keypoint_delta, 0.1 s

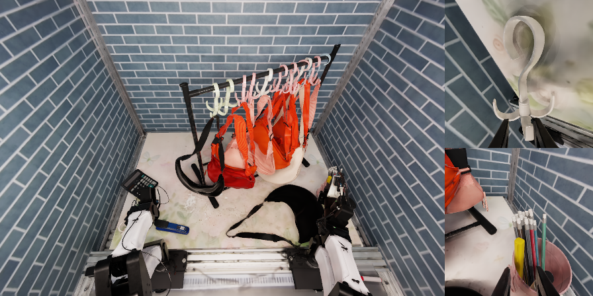R 488 724 387, 40 22 89, 91 -18 -36, 25. L -382 814 244, -68 73 -1, 66 61 -43, 27. Camera 881, 1 77 64, 100 -1 0

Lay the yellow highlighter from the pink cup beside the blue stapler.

R503511515500498501507497495 L515477501502502500496497503
